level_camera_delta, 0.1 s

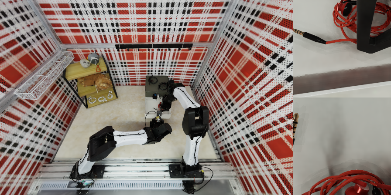R 122 675 461, -31 95 7, 27 2 96, 67. L 78 690 362, 14 44 89, 99 1 -16, 28. Camera 794, -1 77 64, 100 1 0

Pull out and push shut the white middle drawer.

R500500500500500500513 L500500500500500500472
